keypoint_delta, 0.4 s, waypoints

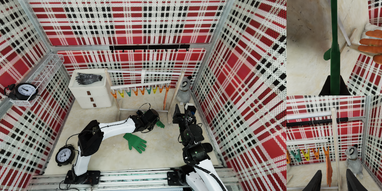R 207 542 404, 1 -11 99, 100 9 0, 41. L 80 774 458, 43 70 57, 49 -71 51, 8. Camera 885, 0 75 67, 100 0 0

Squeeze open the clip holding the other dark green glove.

R501501501494501500503502500 L505515507491511494498498501
